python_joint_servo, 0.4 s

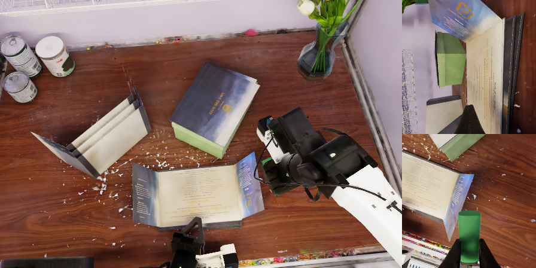R joints 31 79 71 -66 0 5, 248 -156 177, 25 15 -96, 43 -90 -2, 23. L joints -87 99 26 26 -65 41, 164 20 59, 91 -25 -33, -34 -1 -94, 0. Camera 9 -6 874, 43 2 -90, 1 -100 -2
right.servo_j([0.541, 1.372, 1.247, -1.153, 0.008, 0.091])
right.gripper.move(0.023)
left.servo_j([-1.514, 1.723, 0.454, 0.452, -1.134, 0.715])
left.gripper.move(0.000)

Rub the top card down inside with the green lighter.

right.servo_j([0.723, 1.497, 1.367, -1.166, 0.060, 0.229])
right.gripper.move(0.000)
left.servo_j([-1.430, 1.597, 0.501, 0.141, -0.935, 0.670])
